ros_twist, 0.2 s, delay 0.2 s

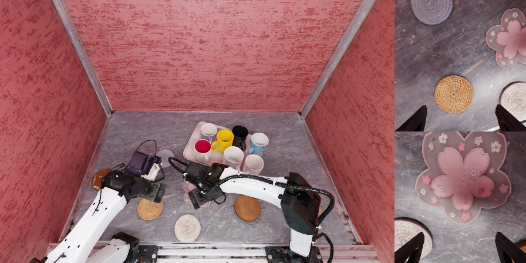R 202 23 66, 14 7 -99, 47 -88 0, 90. L 204 229 140, 34 -13 -93, -35 -94 1, 85. Camera -119 62 883, 63 0 -77, 0 -100 1

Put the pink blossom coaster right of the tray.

right_twist: {linear: {x: -0.004, y: -0.004, z: -0.070}, angular: {x: -0.03, y: 0.02, z: 0.03}}
right_gripper: {position: 0.090}
left_twist: {linear: {x: 0.000, y: 0.000, z: 0.000}, angular: {x: 0.00, y: 0.00, z: 0.00}}
left_gripper: {position: 0.086}
